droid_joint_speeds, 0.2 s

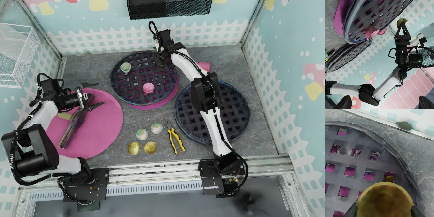R joints 23 140 130 -42 -2 1, 573 -60 110, 56 25 -79, 37 -93 -3, 59. L joints 14 84 51 -28 72 -78, 324 226 182, 40 -88 -27, 75 14 64, 79. Camera -139 -50 899, 46 -1 -89, -6 -100 -2

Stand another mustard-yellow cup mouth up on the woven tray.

[0.00, -0.04, -0.08, 0.04, 0.00, 0.01, 0.48, 0.00, 0.00, 0.00, 0.00, 0.00, 0.00, 0.13]
